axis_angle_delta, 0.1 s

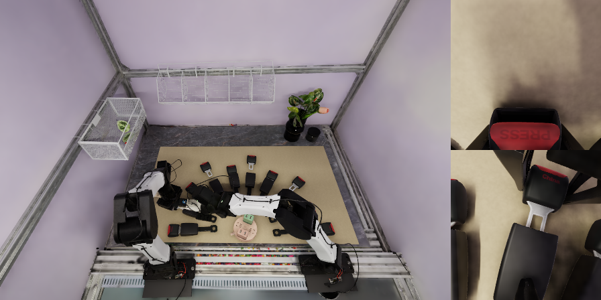R 223 215 44, 21 60 -77, 98 -13 16, 0. L 266 321 24, -3 -6 -100, 93 -38 0, 51. Camera -111 69 912, 61 0 -79, -3 -100 -2

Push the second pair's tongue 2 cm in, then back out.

right position: -0.7 -1.7 -2.4; rotation: -0.92 0.39 -0.03 3.4
left position: -1.3 -1.5 -0.1; rotation: -0.72 0.69 -0.01 3.2; gripper: 3.4
